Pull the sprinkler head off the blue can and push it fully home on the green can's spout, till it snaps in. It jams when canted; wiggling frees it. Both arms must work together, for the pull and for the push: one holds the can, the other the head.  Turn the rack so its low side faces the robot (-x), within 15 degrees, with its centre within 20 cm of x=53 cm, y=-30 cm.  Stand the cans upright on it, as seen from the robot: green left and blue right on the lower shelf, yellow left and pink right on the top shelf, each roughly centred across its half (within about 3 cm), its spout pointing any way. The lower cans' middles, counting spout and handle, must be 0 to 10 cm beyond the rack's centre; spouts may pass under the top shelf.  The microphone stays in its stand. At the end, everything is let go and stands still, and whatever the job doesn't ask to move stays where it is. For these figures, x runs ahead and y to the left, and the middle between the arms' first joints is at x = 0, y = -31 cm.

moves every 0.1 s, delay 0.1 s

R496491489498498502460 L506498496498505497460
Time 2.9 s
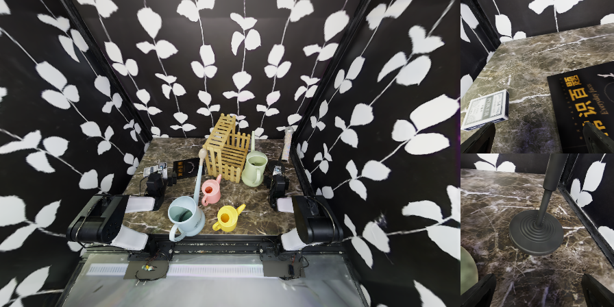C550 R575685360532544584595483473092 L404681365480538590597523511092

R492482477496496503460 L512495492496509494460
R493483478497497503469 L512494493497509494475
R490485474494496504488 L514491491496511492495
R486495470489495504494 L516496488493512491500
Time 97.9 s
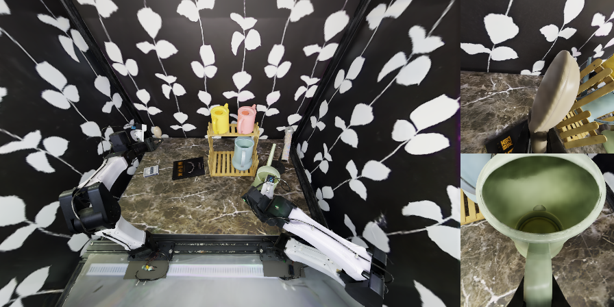C550 R544658320521572567595501469018 L407638390555531577578449465015

R501473499504500500483 L540503484498505497490
R501470499505500500482 L531493488
R499461493506498500482 L528492487501501499490
R498457486506497500490 L529495487500501499490
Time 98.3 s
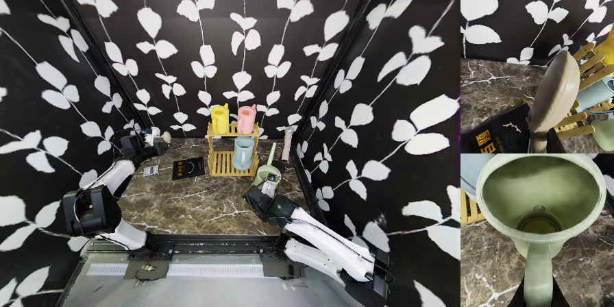C550 R543653318520572567596501471018 L421642385562532571573444461015

R500458485505498499490 L526498489499501499490
R501456485507497499490 L530499488499502498490
R501456484507496498490 L531499488499501498490
R500461486507496498490 L527499488499501498490
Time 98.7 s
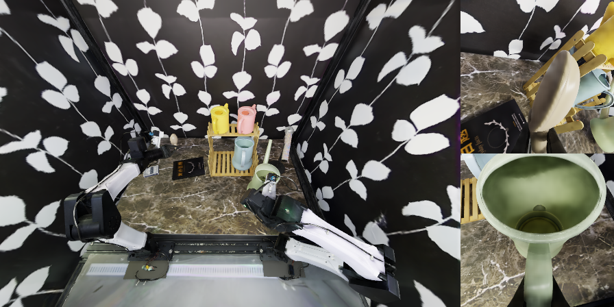C550 R540644313513572568598503479018 L430644381566533568571442460015

R496464489509494499490 L530497488499501498490
R494468490510493500490 L531497488499501498490
R493474493509493500490 L526498490
R489477493510492501490 L529499489499501498490
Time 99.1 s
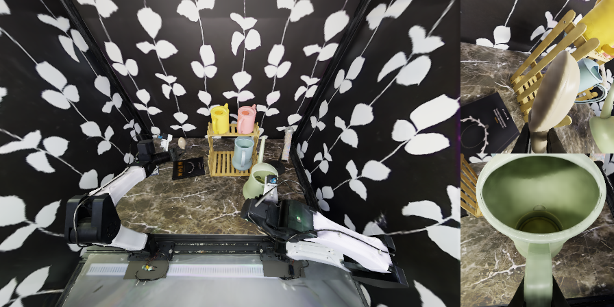C550 R536635307503570571599506491018 L441646376570534563567438459015

R486480492510491502490 L530499489499501498490
R486482493510492502490 L525498490
R481487491509492503490 L514495494
R476492488508491502490 L502492499502497499490
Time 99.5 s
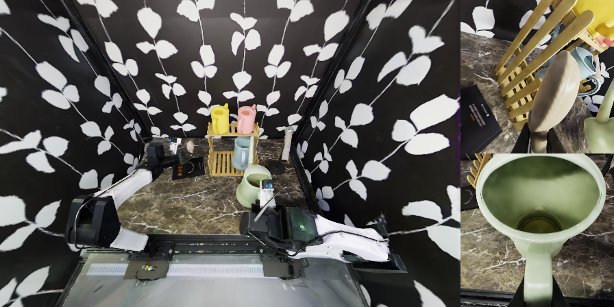C550 R530634302492568572600507505018 L452649372573535558564436458015

R477494489507492502490 L496490503503497499490
R474501490505493500490 L495491502503497499490
R471506492504494500490 L495492501502497500490
R471507493504494500490 L495493501502497500490
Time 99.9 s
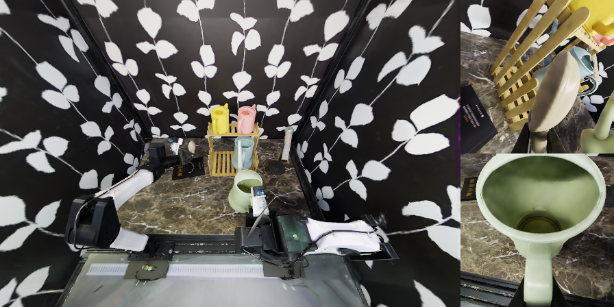C550 R523636297484568571598506516018 L453648372574534558564435458015

R467511495503494500490 L496494501502498500490
R463514496502494500490 L497497501
R466513497501494500490 L497500501
R463515496501494500490 L498501501
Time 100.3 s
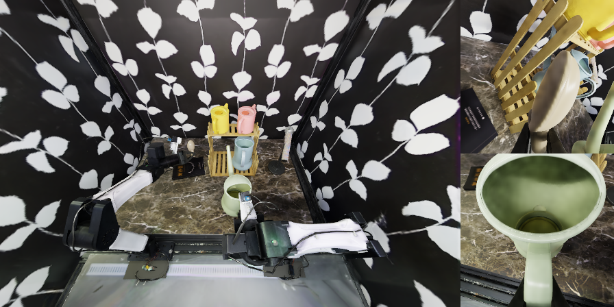C550 R512643294482570569597502523018 L452646372573533560564436458015

R461516495501493501490
R464514495502494501490
R464514495502494502490
R466511495503494503490
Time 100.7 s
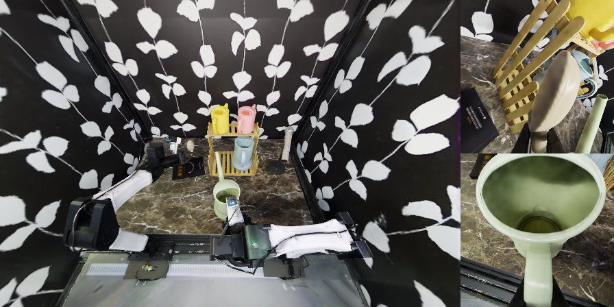C550 R502649292480571567596500528018 L452646372572533560564436458015

R468510495503494503490
R471507496503495503490
R479503497503497503490
R486503498503498502490
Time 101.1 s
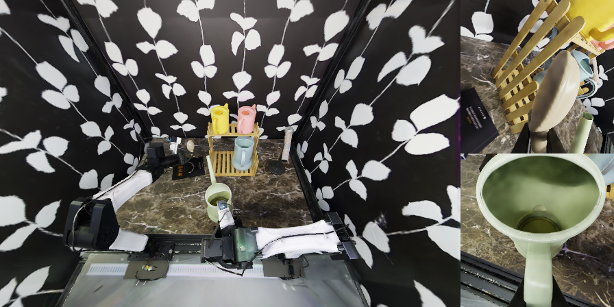C550 R495654291477571566595501532018 L452646372572533560564436458015

R492504499503499502490
R494506500503499501490
R495506500503499501490
R494502500503499502490
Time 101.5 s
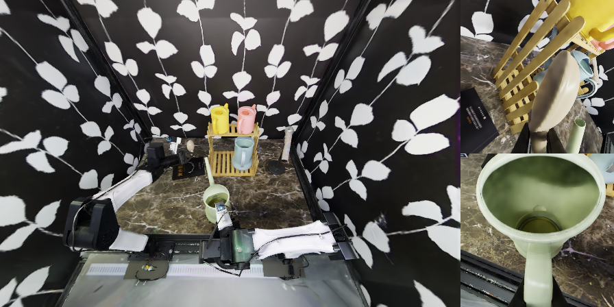C550 R494656291476571566594501533018 L452646372572533560564436458015

R494500500503499502490
R494498500503500502490
R496500499502499501490
R497502498500499499490
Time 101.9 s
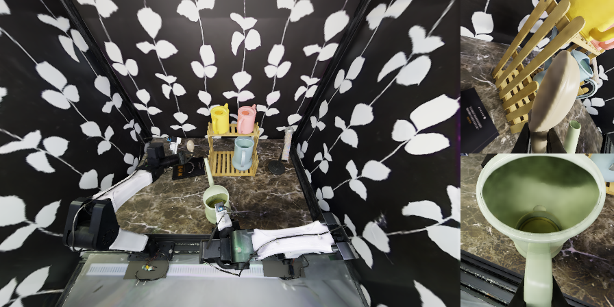C550 R494658291476571566594501534018 L452646372572533560564436458015

R498504497
R498504497
R498504497
R498504497
R498503497
R498503497
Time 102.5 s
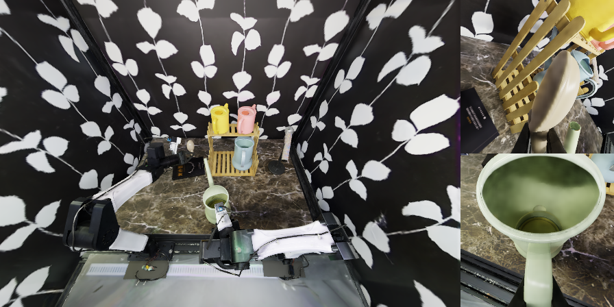C550 R494658291475571566594501534018 L452646372572533560564436458015

R499503498
R499503498
R499503498
R499503498
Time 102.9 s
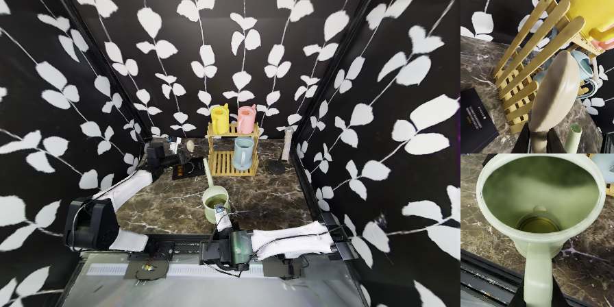C550 R493658290475571566594500534018 L452646372572533560564436458015

R500502499
R500502499
R500502499
R500502499 L509494501
R500502499 L518488502
R500502499 L526482503
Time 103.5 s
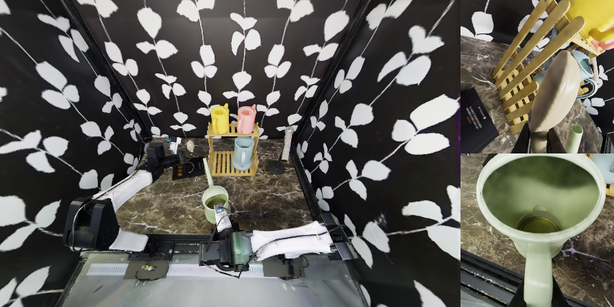C550 R493658290475570567594500534018 L453646372572533561565436458015

R500502499 L531478504
R500502499 L524486503
R500502499 L516496503496497501490
R500502499 L510504502495497501490
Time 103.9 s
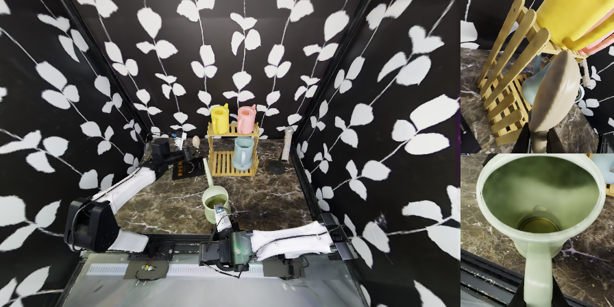C550 R493658290475570567594500534018 L462638372574530560563438453015

R500502499 L509505502495497501490
R500502499 L509504502496498501490
R500502499 L510503501496498501490
R500502499 L510503502497498501490
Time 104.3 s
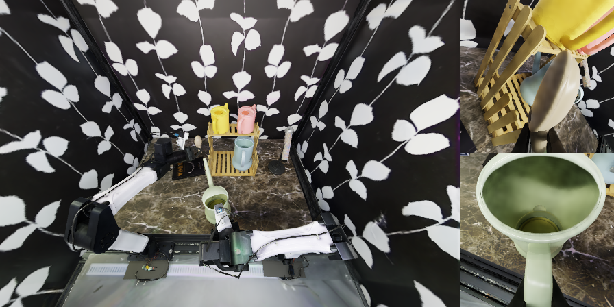C550 R493658290475570567594500534018 L464638372573532560564438455015

R500502499 L507504502497498501490
R500502499 L505504503497498501490
R500502499 L503504503497498500490
R500502499 L502504503497498500490
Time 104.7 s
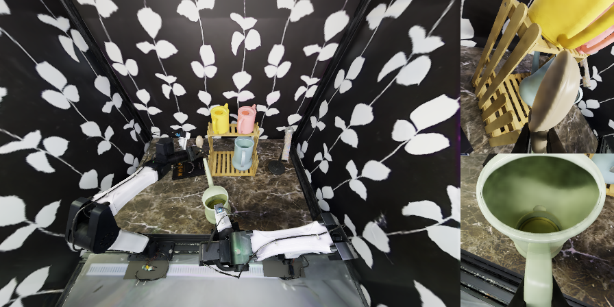C550 R493658290475570567594500534018 L466637372573532560564438455015

R500502499 L503504503497499500490
R500502499 L503505503
R500502499 L502504502
R500502499 L501503500
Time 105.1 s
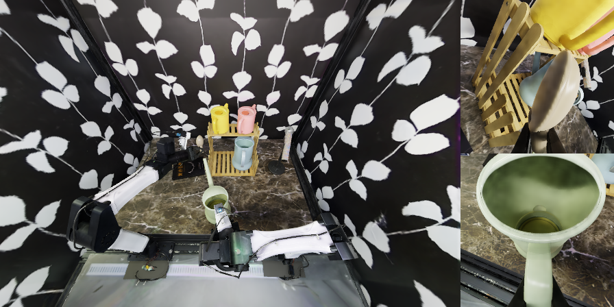C550 R493658290475570567594500534018 L466638373573533560565437457015

R500502499
R500502499
R500502499
R500502499
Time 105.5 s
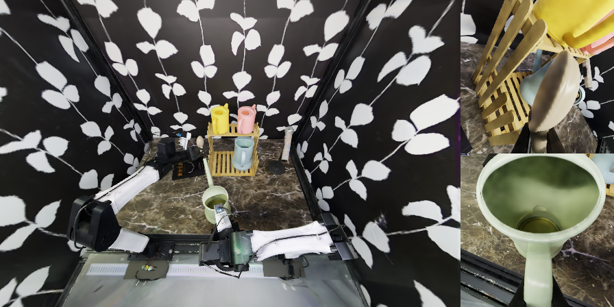C550 R493658290475570567594500534018 L466639373572534560565437458015

R500502499
R500502499 L502500499
R500502499 L503501498
R500502499 L504504495
R500502499 L503506494
R500502499 L502508493
R500502499 L501509492
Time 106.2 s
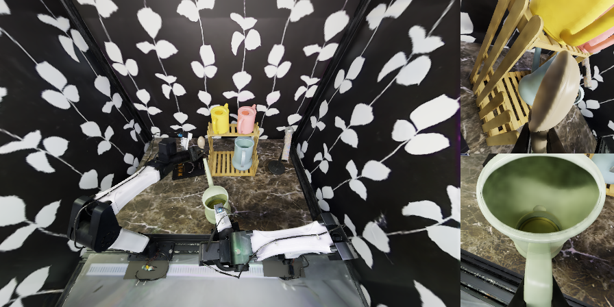C550 R493658290475570567594500534018 L468639372573535560565437458015

R500502499 L500509492
R500502499 L500505492
R500502499 L499503491
R500502499 L500505490
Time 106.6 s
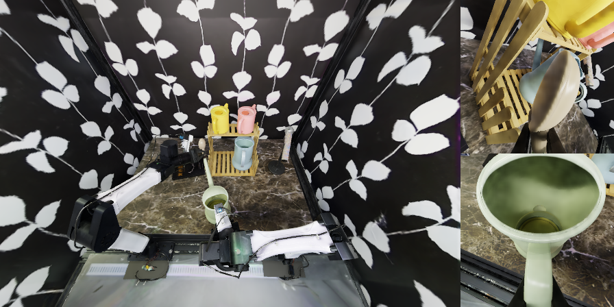C550 R493658290475570567594500534018 L468642371572535560565436458015

R500502499 L501510488498501500490
R500502499 L502515487496502501490
R500502499 L504521483493504502490
R500502499 L505528480490505502490
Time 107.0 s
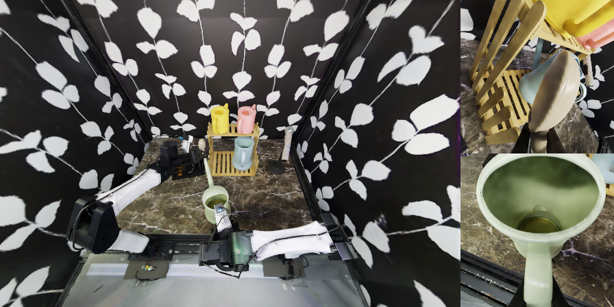C550 R493658290475570567594501534018 L469642370572534560565437458015

R500502499 L506533478488506502490
R499502499 L505536477487506503490
R499502499 L505536478487506503490
R500502499 L506540476484508504490
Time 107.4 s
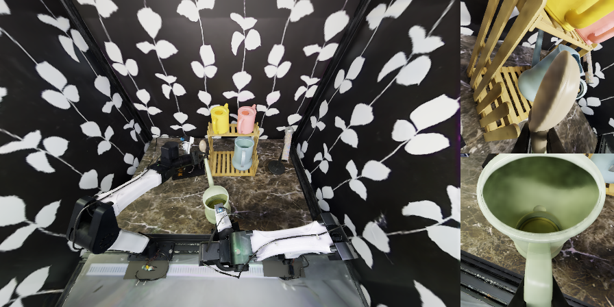C550 R493658290476570567594501533018 L469643369573535559565436458015

R500502499 L507543474483509505490
R500502499 L508545473481511506490
R500502499 L508546473481511506490
R500502499 L508547471481508503490
R500502499 L508550469482506501490
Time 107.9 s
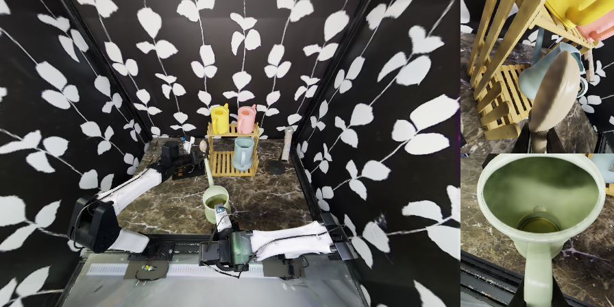C550 R493658290476570567594501533018 L470644369573537557565437458015

R500502499 L507551469482504500490
R500502499 L508551468481507502490
R500502498 L508551468479509505490
R500502498 L507549469479509505490
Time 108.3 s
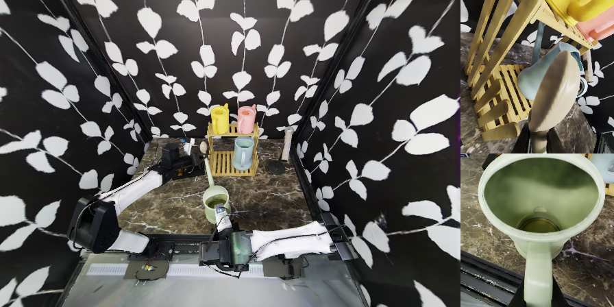C550 R493658290476570567594501533018 L470645369574535558564435458015

R500503498 L507548470479509505490
R500503498 L507548470479509505490
R500503498 L507548470480509505490
R500503499 L508548470480509505490
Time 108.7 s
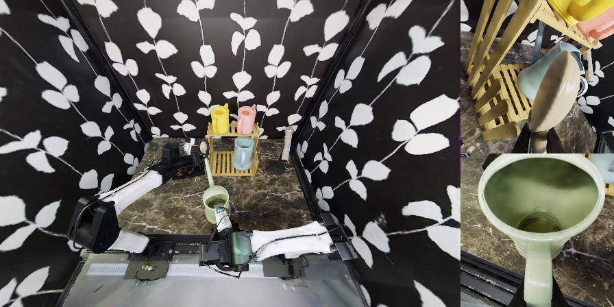C550 R493658290475570567594501533018 L470645369574536558564435458015

R500503499 L508548470480509504490
R500503498 L507548470480509504490
R500503498 L508548470480509504490
R500503498 L506540475483507504490
R500503499 L505532480487506503490
R500503499 L504522487491504502490
R500503498 L502512493495502501490
R500503498 L500503498499500501490
R500503498 L498492504503498500490
R500503499 L498493504503498500490
R500503499498499498490 L498494504
R500503498498498498490 L499494503
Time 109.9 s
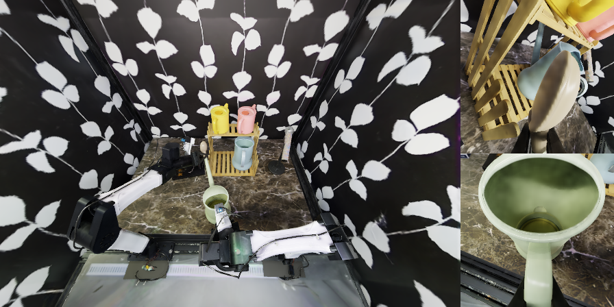C550 R493658291475570567594501533018 L470645369573536558564436458014

R500503498498498498490 L499494503
R500503498498498498490 L499494503
R500503498498498498490 L499494503
R500503498498498498490 L499494503
R500503498498498498490 L499494503
R500503498498498498490 L499495502
R500502498 L499495502
R501502498 L500495501
R501502498 L500495501
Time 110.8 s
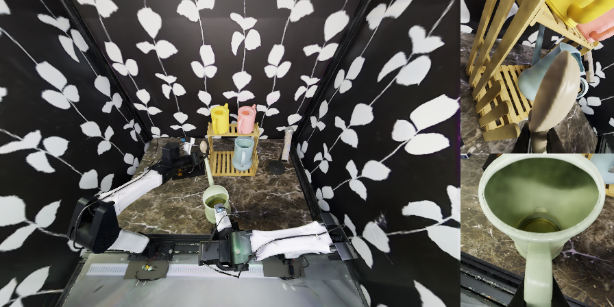C550 R493658291475570567594501533018 L470645369573536558565436459015

R501502498 L501495501
R501502498 L500495501
R501502497 L501495500
R501502497 L501495500
R501502497 L501496500
R501502497 L501496500
R500502497 L501496500
R500502498 L501496500
R500502498 L500496501
R500501498 L500496501
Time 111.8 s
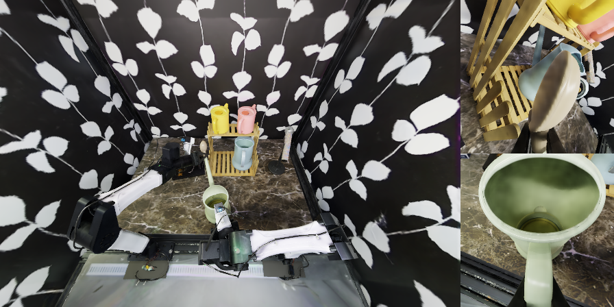C550 R493658291475570567594501534018 L470644369573536559565436459015

R500501498 L500496501
R500501498 L500497501
R500501498 L500497501
R500501498 L500498500
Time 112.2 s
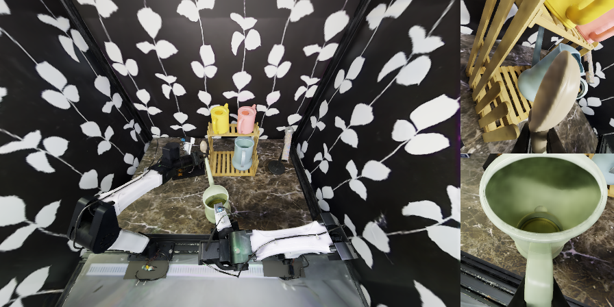C550 R493658291475570567594501534018 L470644369573535559565436458015

R500501498 L500498500
R500501498
R500501498 L500503498499501500537
R500501498 L500509496496501501537
R500501498 L500516494494502502527
R501501499 L500531489488502504500
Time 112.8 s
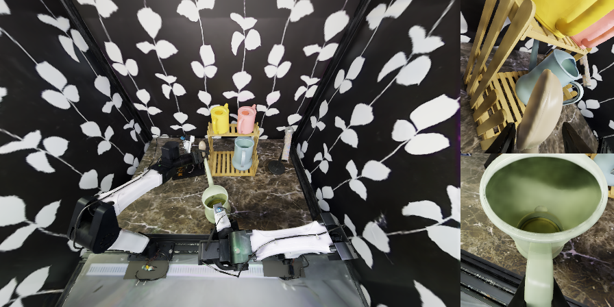C550 R492658291475570567593500536018 L471640370573531561564437455049

R502501499498502501490 L489525481489501504500
R502501499498502501490 L478513475491500503500
R502501499498503501490 L473510471491500503500
R502501499498503502490 L474513470491501503500
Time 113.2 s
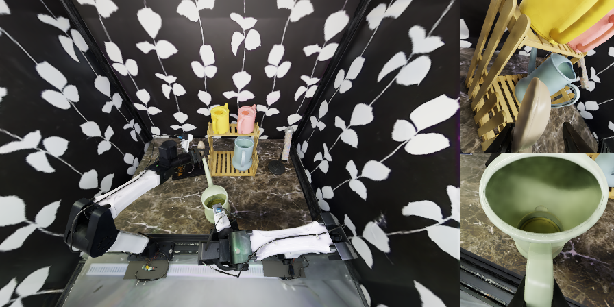C550 R492658291474570566593499537018 L468637369572529563564438455050

R502501500498503502490 L483521472489504503500
R502501500499503502490 L487536475485504505500
R502501500499503502490 L489545478482503505500
R502501500499503502490 L490547479482503505500
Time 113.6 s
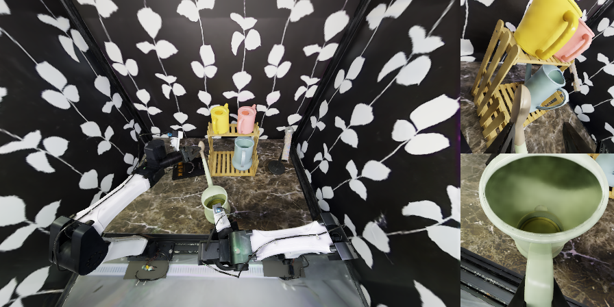C550 R492658290474570566593499537018 L462628365573523565563441450050

R502501500499504502490 L491544479483503504500
R502501500499503502490 L490541480484502504500
R502501500499503502490 L491540481484502504500
R502501500499504502490 L492540482484502504500
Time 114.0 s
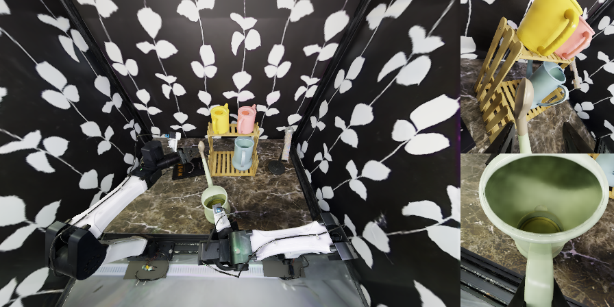C550 R492658290474570566593499537018 L460627363573524565563441450050

R502501500499504502490 L494542484484502504500
R502501500499504502490 L495544485483502504500
R502501500499504502490 L497545486483502504500
R502501500499503502490 L497545486483502504500
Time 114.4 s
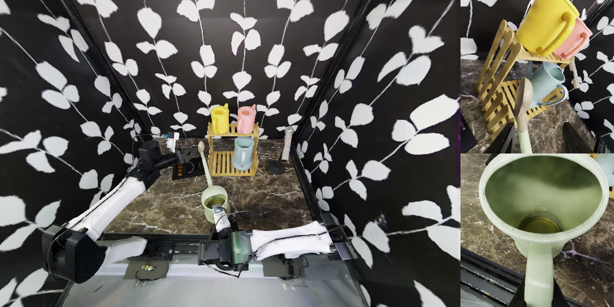C550 R492658290474570566593499537018 L459627362573524565564441450050

R502501500499504502490 L497544486483502504500
R502501500499504502490 L497543486483502503500
R502501500499504502490 L497539488485502503500
R502501500499504502490 L498528491488501502500
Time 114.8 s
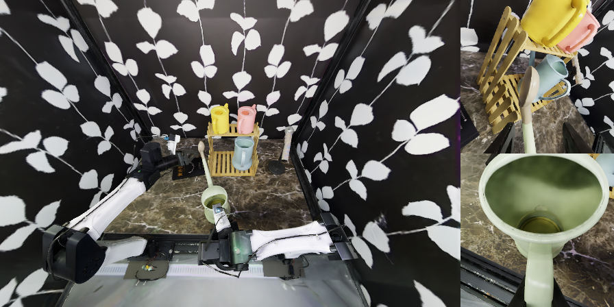C550 R492658290474570566593499537018 L458632361573529562564439453050

R502501500499504502490 L499517494492501502500
R502501500499504502490 L500510496495500501500
R502501500499504502490 L500506498497500501500
R502501500499504502490 L500503499
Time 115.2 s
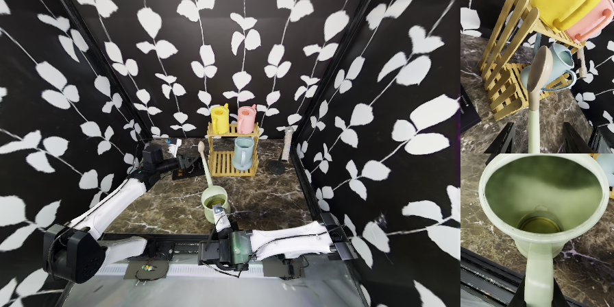C550 R492658290474570566593499537018 L458637359573535559565437457050

R502501500499504502490
R502501500499504502490
R502501500499504502490
R502501500499504502490
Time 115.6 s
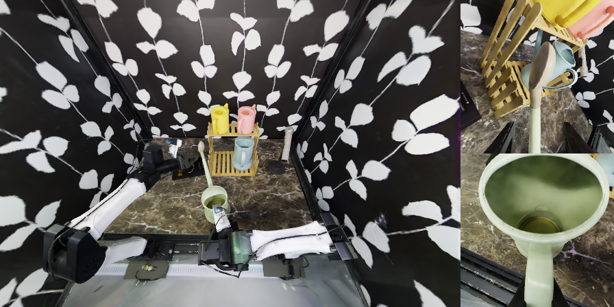C550 R492658290474571566593499537018 L458638359573536559565436458050

R501494505502504504490
R499487509506505506490
R497480513509506508490
R496473517512506510490
R497463515511508510490
R498453512509509509490
R499445508504513509490
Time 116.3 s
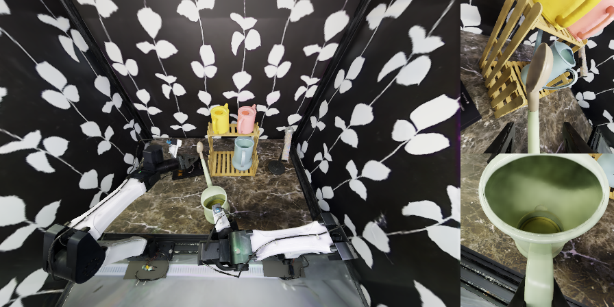C550 R492657290474572565592498539018 L458638359573536559565436458050

R501442508502518510490
R505448515499522508490
R509455523496523506490
R511464538496522504490
